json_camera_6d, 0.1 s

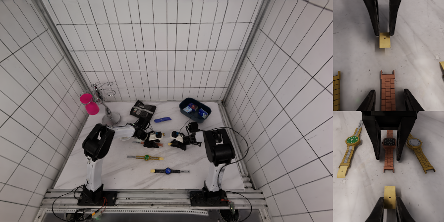R 42 223 951, -84 30 46, 9 -74 67, 15. L -61 228 966, 72 53 44, -14 74 -66, 40. Camera 891, -1 -66 -75
{"right": {"position": [0.042, 0.223, 0.951], "rotation": [-0.540, -0.599, -0.591, 0.094, -0.741, 0.665], "gripper": 0.015}, "left": {"position": [-0.061, 0.228, 0.966], "rotation": [0.678, -0.412, -0.608, -0.141, 0.740, -0.658], "gripper": 0.040}}

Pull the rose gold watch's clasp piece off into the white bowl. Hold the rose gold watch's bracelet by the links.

{"right": {"position": [0.042, 0.223, 0.951], "rotation": [-0.540, -0.599, -0.591, 0.094, -0.741, 0.665], "gripper": 0.000}, "left": {"position": [-0.067, 0.215, 0.958], "rotation": [0.696, -0.413, -0.587, -0.116, 0.743, -0.659], "gripper": 0.040}}
